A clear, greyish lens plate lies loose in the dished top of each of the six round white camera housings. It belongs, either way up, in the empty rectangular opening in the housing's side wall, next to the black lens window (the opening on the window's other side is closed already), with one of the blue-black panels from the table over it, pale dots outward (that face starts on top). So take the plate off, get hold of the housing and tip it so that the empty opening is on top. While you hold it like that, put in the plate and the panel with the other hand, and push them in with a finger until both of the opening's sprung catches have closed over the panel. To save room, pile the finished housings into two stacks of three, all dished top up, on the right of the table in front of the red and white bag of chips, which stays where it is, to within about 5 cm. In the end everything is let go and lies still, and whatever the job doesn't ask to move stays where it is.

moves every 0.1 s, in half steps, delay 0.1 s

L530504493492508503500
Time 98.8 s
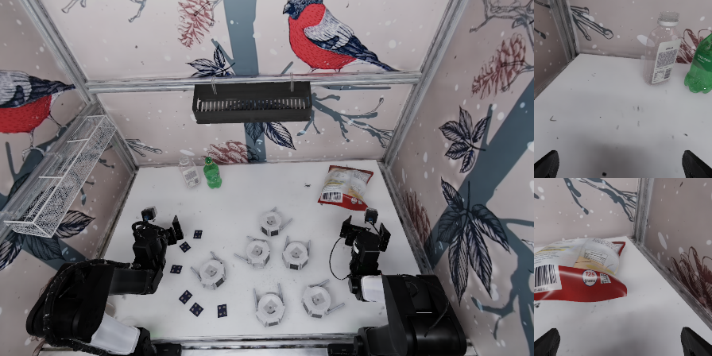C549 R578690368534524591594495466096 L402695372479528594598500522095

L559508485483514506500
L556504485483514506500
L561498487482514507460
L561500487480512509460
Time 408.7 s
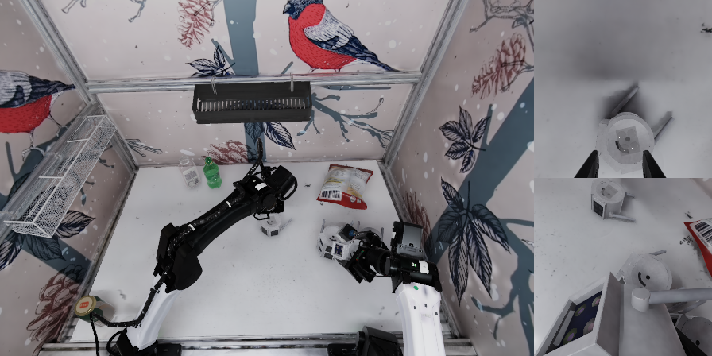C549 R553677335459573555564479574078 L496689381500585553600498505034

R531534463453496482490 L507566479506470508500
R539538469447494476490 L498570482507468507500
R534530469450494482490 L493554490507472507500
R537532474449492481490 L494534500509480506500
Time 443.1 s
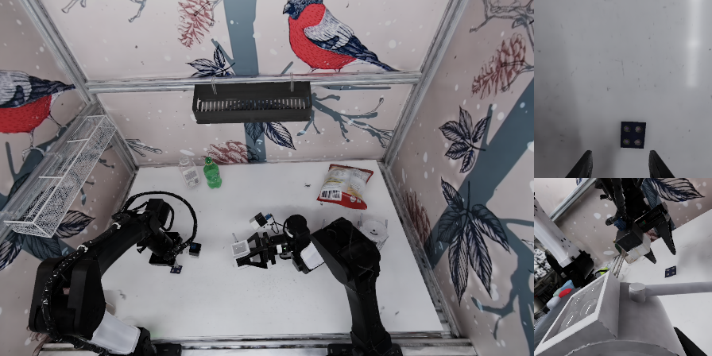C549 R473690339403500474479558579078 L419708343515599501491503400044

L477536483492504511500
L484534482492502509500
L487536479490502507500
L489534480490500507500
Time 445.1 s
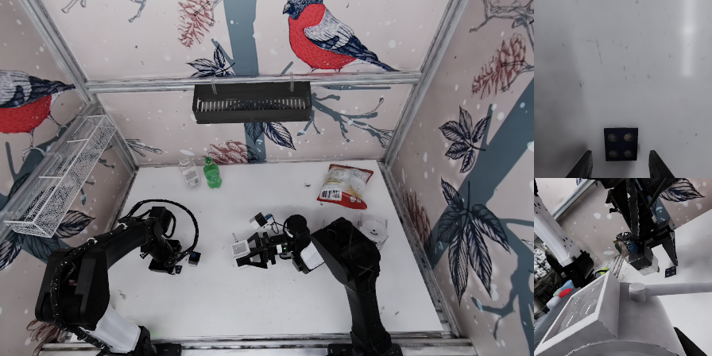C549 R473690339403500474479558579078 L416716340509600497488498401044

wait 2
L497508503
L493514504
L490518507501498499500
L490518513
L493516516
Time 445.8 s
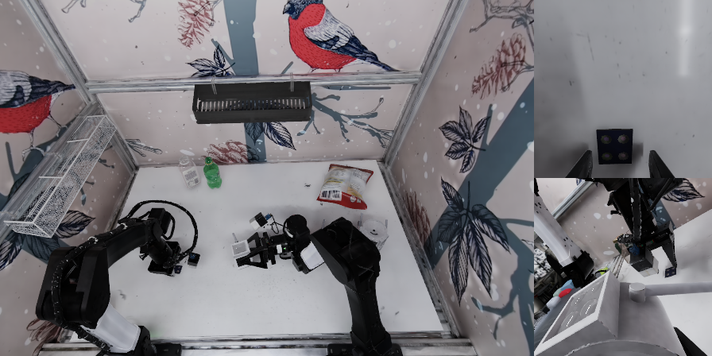C549 R473690339403500474479558579078 L415718339509599495489496401044

L497516511
L499516507
L500514506
L501508510
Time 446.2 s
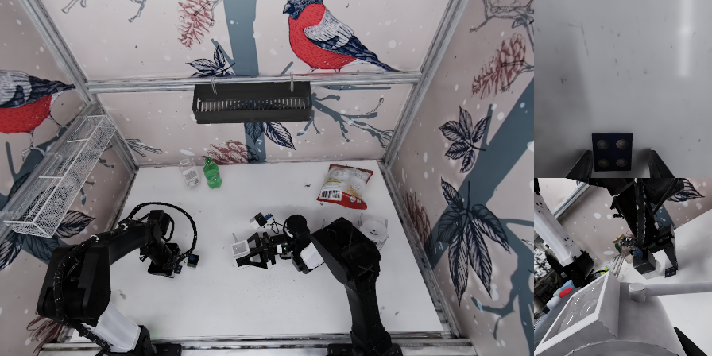C549 R473690339403500474479558579078 L414720338509599495490496401044

L502504513
L502504513
L502504513
L502504513
L502504513
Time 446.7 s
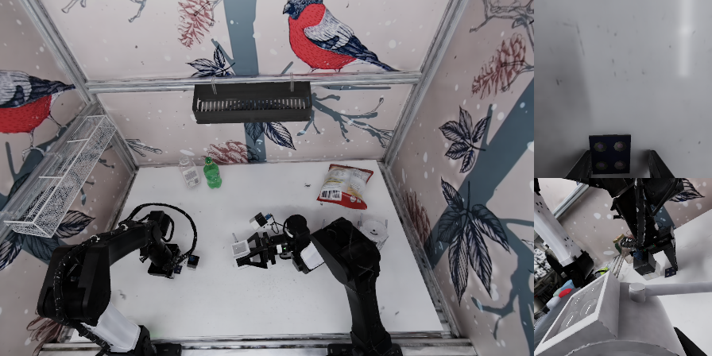C549 R473690339403500474479558579078 L414721338509599495489496401044

L503502511
L501502510
L501504510503500500478
L501502510503500500478
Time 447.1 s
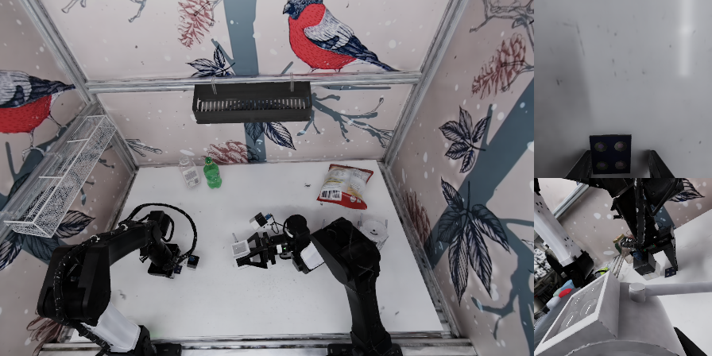C549 R473690339403500474479558579078 L414721339509600496489497401039

L501502504500500500489
L500502500500500500495
L500502500500500500495
L501502499500500500495
L501502499500500500505
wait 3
L500482497497498500500
L500462494
L520432494497494500500
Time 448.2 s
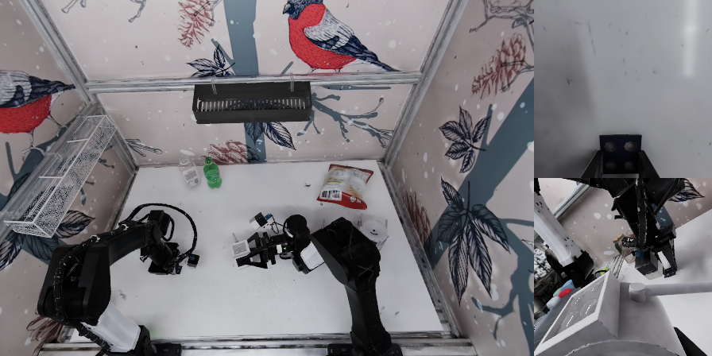C549 R473690339403500474479558579078 L414721340509600497489498401027

L542406494497490500500
L568384494500484497500
L582374488500478497500
L586376481497472497500
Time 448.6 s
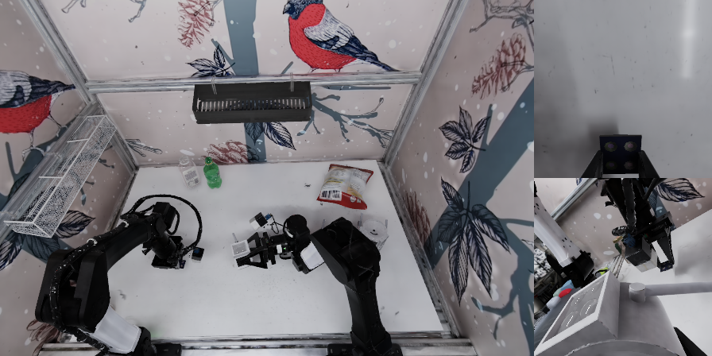C549 R473690339403500474479558579078 L421710342509600498491499400027

L588380477494470497500
L589384472494468497500
L589386472494466497500
L589390472494466497500
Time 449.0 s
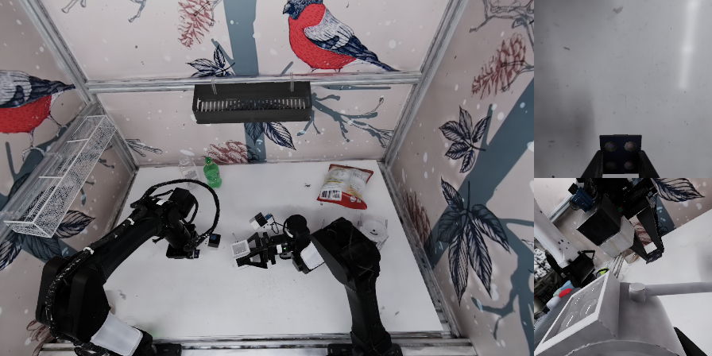C549 R473690339403500474479558579078 L437694342510599501499501400027

L587396474493464499500
L589406475490464499500
L589414475490466501500
L582432477492468500500
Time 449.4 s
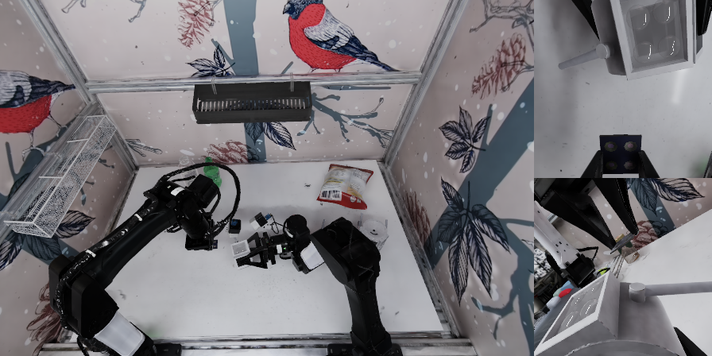C549 R473690339403500474479558579078 L454678342513599503510501401027

L566448478494472500500
L547464481496474501500
L535468487497478503500
L524472490500482503500
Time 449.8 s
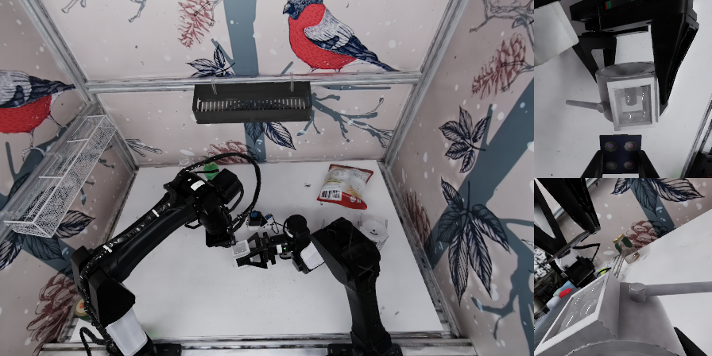C549 R473690339403500474479558579078 L467672340514599502519499402027

L514486491501486501500
L504496493501488501500
L503502494501490501500
L503506494501492501500
